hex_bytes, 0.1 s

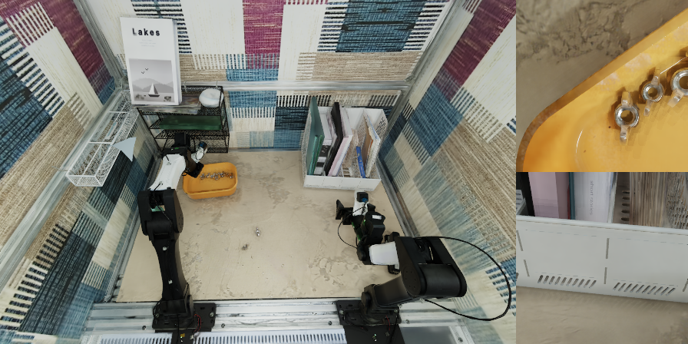R 371 806 479, 0 26 97, 100 -4 1, 89. L -284 798 643, -2 89 46, 87 24 -43, 21. Camera 904, 0 79 62, 100 0 0

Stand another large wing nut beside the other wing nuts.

8008008008008008000007F580A8227F77F7808C11
